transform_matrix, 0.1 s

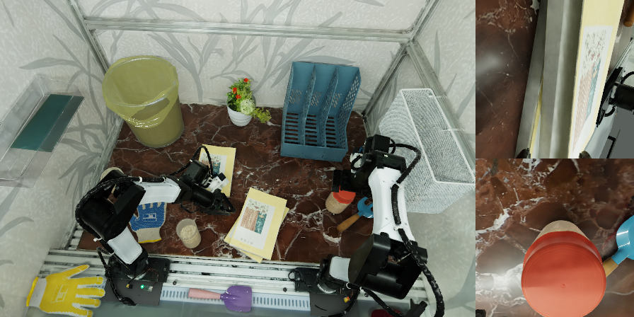R 256 -364 164, 21 -2 -98, -13 -99 0, 94. L 199 20 56, -18 -82 -54, -5 -54 84, 29. Camera -143 -29 938, 54 3 -84, 6 -100 0
right matrix: 0.970 -0.127 0.209 0.256 -0.125 -0.992 -0.024 -0.364 0.210 -0.003 -0.978 0.164; gripper: 0.094
left matrix: 0.983 -0.047 -0.179 0.199 -0.175 -0.543 -0.821 0.020 -0.058 0.838 -0.542 0.056; gripper: 0.029

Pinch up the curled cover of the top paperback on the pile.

left matrix: 0.977 -0.055 -0.205 0.195 -0.204 -0.497 -0.843 0.019 -0.056 0.866 -0.497 0.060; gripper: 0.028
